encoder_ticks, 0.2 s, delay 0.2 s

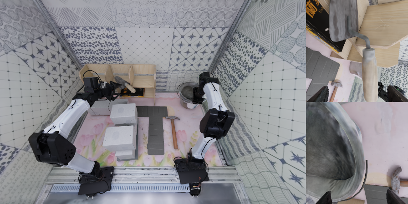R joints -17 105 105 -71 0 91, 401 -419 213, 30 -9 -95, -91 28 -32, 66. L joints -10 94 87 -24 33 -65, 459 144 306, 62 -66 -43, 23 -38 90, 71. Camera -75 -44 804, 63 -6 -78, -10 -100 0
1849,3239,3248,1240,2052,3085,66,1935,3115,3038,1778,2419,1303,71

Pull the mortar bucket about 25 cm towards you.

1843,3248,3265,1218,2047,3095,65,1887,3076,2963,1952,2390,1173,70
